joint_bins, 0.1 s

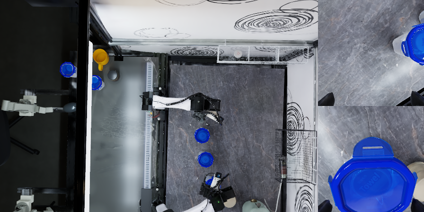R joints 23 100 90 -77 0 -52, 305 -175 156, 4 2 -100, 96 -27 3, 94. L joints -2 74 79 -76 11 31, 261 261 234, 29 -21 -93, -57 -82 1, 94. Camera 23 256 2016, -1 2 -100, 100 2 -1

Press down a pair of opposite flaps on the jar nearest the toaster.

128 129 128 129 128 128 255 128 128 128 128 128 128 255
